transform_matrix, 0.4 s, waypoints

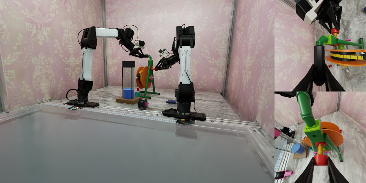R 386 -77 221, 5 87 -49, 95 -19 -24, 32. L 407 54 312, 50 -63 -60, -70 12 -70, 23. Camera -796 -343 273, 92 33 -19, 34 -94 0
right matrix: 0.300 0.953 0.047 0.386 0.458 -0.187 0.869 -0.077 0.837 -0.239 -0.493 0.221; gripper: 0.032
left matrix: -0.511 -0.702 0.495 0.407 -0.771 0.119 -0.626 0.054 0.381 -0.702 -0.602 0.312; gripper: 0.023

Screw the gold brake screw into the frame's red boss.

right matrix: 0.317 0.947 0.044 0.390 0.458 -0.193 0.868 -0.069 0.830 -0.255 -0.496 0.224; gripper: 0.000
left gripper: 0.000
